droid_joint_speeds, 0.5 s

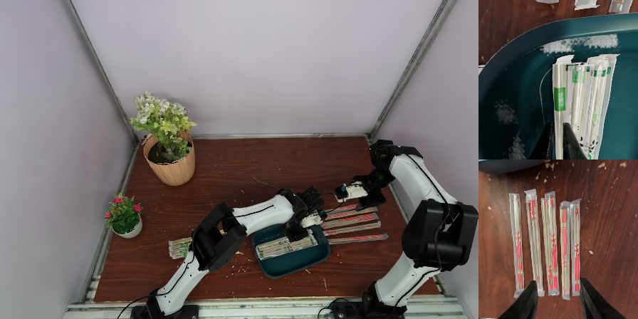R joints -9 101 85 -73 -9 -108, 319 -325 123, -3 17 -98, 99 16 -1, 40. L joints -58 131 106 -53 2 16, 251 -114 34, 5 -18 -98, -96 -27 0, 9. Camera -102 75 896, 62 0 -78, -2 -100 -1

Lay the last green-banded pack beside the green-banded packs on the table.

[0.00, 0.00, 0.00, 0.00, 0.00, 0.00, 0.54, 0.01, 0.01, 0.00, 0.01, 0.01, 0.00, 0.92]
